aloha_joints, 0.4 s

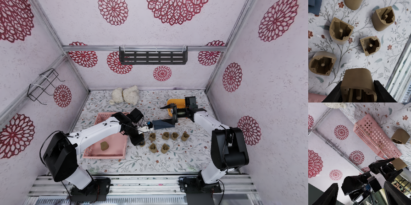R joints 6 98 64 -15 -72 87, 354 -102 196, 9 96 -25, -71 -11 -70, 71. L joints -40 99 73 -55 20 20, 223 38 102, -9 -36 -93, -88 -41 25, 43. Camera -52 -41 799, 64 -1 -77, -1 -100 0
[-0.707, 1.724, 1.276, -0.963, 0.351, 0.347, 0.50, 0.108, 1.718, 1.112, -0.261, -1.252, 1.512, 0.81]

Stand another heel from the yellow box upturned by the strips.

[-0.784, 1.804, 1.241, -0.971, 0.229, 0.258, 0.35, 0.109, 1.718, 1.112, -0.261, -1.252, 1.512, 0.82]
